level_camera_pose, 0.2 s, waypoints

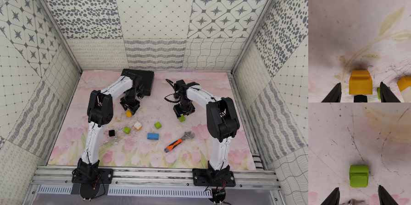R 151 847 490, 0 100 -1, 94 0 34, 58. L -171 858 531, -16 96 -22, 80 0 -60, 58. Camera 898, -2 82 57, 100 2 0
R538712372500600499594500534058 L457715383484596478580500440058

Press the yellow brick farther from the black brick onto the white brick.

R538712372501600499594499534058 L457717383483596477580500441058
